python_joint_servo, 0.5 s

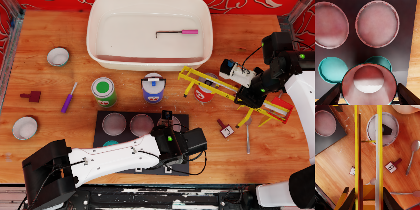R joints 4 90 84 -75 -12 -54, 303 -251 173, 13 22 -97, 85 -53 0, 36. L joints -70 107 79 -57 -12 -67, 155 -25 68, 23 -1 -97, -5 -100 0, 81. Camera -12 18 860, 38 -3 -93, 1 -100 3
right.servo_j([0.068, 1.579, 1.470, -1.317, -0.208, -0.939])
right.gripper.move(0.036)
left.servo_j([-1.216, 1.870, 1.382, -0.994, -0.203, -1.164])
left.gripper.move(0.081)

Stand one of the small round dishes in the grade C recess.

right.gripper.move(0.000)
left.servo_j([-1.239, 1.929, 1.424, -0.979, -0.236, -1.187])
left.gripper.move(0.040)
